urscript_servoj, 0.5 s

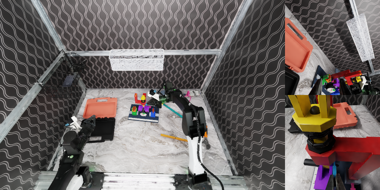R joints 12 130 109 -44 -60 -62, 466 -59 149, 2 89 -45, 100 -3 -1, 5. L joints 2 34 13 17 10 -62, 293 285 223, 99 -14 -9, 1 -47 88, 28. Camera -82 -44 870, 66 4 -75, 3 -100 -3
servoj([0.2102, 2.2740, 1.8983, -0.7596, -1.0546, -1.0764]) # right
rq_move(242) # right
servoj([0.0285, 0.6012, 0.2228, 0.3007, 0.1817, -1.0816]) # left
rq_move(179) # left

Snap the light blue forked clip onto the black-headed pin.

servoj([0.1972, 2.2755, 1.9143, -0.8098, -1.0530, -1.0903]) # right
rq_move(255) # right
servoj([0.0353, 0.7069, 0.2162, 0.5088, 0.2902, -1.0060]) # left
